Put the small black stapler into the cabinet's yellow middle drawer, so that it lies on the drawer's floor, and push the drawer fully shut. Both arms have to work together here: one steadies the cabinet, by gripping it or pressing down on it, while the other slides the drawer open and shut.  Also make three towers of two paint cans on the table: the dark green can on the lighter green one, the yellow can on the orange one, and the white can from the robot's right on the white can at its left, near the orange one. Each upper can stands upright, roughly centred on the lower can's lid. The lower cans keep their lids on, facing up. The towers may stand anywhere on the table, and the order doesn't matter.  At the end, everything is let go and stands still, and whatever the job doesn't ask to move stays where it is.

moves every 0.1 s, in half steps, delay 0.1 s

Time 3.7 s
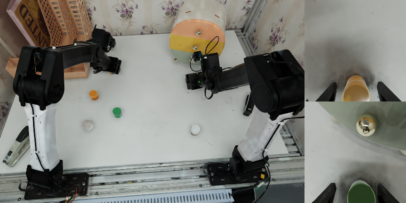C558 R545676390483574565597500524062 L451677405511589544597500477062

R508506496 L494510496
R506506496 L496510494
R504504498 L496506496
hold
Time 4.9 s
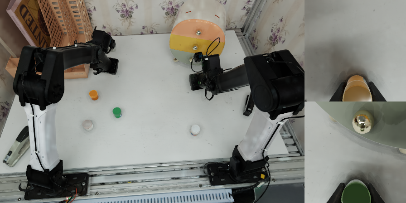C558 R546677390484574566597500524034 L451678405510589545597500477034

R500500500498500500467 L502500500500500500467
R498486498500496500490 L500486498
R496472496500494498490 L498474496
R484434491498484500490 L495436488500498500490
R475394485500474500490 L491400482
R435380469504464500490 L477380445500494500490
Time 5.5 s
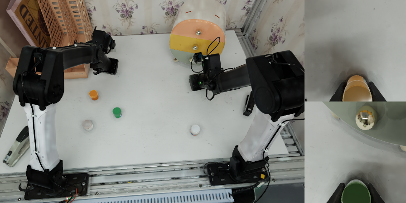C558 R546676389483575563597500525034 L451678404510589544597500477034

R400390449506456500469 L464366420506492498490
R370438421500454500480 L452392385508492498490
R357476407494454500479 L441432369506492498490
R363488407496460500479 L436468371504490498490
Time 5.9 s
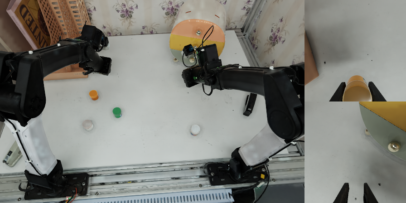C558 R530660381468573560588500547021 L446663389509590543598501478034

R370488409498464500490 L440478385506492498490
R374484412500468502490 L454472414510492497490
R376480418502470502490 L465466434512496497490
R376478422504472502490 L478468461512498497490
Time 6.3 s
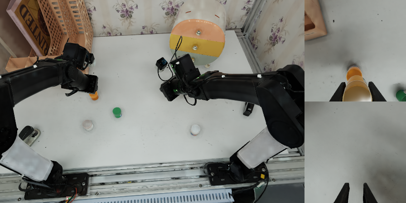C558 R506661365455575548574501568020 L436663367506591541598501483034

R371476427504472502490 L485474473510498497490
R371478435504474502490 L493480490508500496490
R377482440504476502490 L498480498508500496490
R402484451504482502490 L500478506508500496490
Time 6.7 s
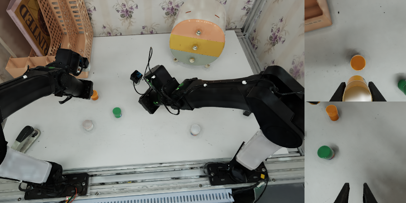C558 R485660351446575538558501581020 L433662362506590542599501484034

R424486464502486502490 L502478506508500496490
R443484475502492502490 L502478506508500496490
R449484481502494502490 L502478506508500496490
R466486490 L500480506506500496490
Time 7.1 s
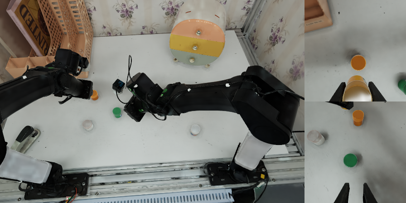C558 R473660344442575532550501587020 L433661362506590543599502484034

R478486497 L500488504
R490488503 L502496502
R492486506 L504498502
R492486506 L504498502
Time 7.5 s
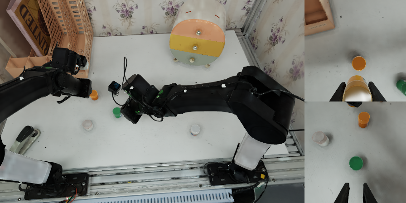C558 R470660342441575531548501588020 L433659362507589545599501484034

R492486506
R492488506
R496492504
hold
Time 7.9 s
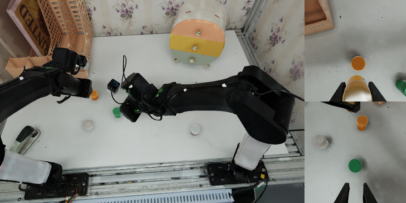C558 R469659343441574532549501587020 L433659362507589545599500484034

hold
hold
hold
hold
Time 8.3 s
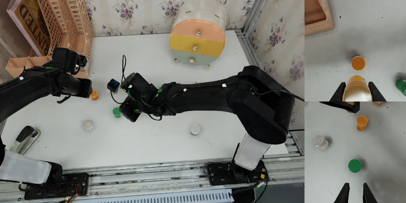C558 R469659343441574532549501587020 L433659362507589545599500484034

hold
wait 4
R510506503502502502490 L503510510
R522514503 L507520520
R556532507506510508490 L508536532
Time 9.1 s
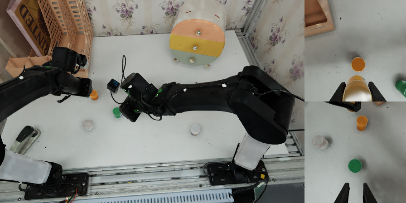C558 R470659343441574532549501587020 L433659363507589545599500484034

R586546510509514512490 L510546541
R603544519513520519490 L510540533
R595522531519522527490 L507528524506500500490
R560502533522516531490 L505518516508498500490
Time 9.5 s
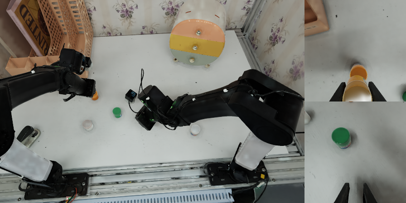C558 R486673341445576535555501584020 L434666367507590543599500483034

R535496530521512529490 L501520510
R507488524519506525490 L502524500
R495494518515502519490 L498526492
R495506512509502512490 L497522490
